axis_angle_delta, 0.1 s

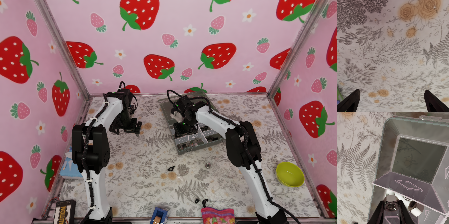R 426 9 50, 7 36 -93, 48 -83 -28, 24. L 402 256 102, 0 0 -100, -12 -99 0, 96. Camera -124 46 900, 64 1 -77, 0 -100 -2

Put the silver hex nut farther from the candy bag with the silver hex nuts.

right position: 0.0 0.0 0.0; rotation: 0.71 -0.70 0.05 0.1; gripper: 3.6
left position: 0.0 0.0 0.0; rotation: -0.27 0.94 0.20 0.1
